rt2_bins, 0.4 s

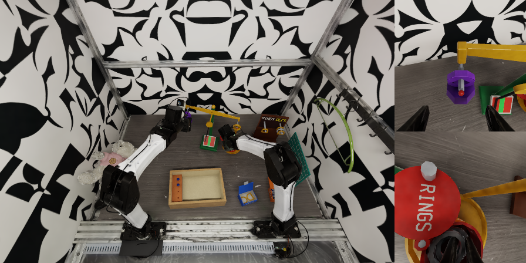R 445 -160 64, 53 -26 -81, 9 -93 36, 9. L 466 128 265, 83 -21 -52, -24 -97 1, 64. Camera -123 63 903, 62 -1 -78, -1 -100 0

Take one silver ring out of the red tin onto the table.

0 118 133 146 127 129 128 255 128 128 128 128 128 128 71
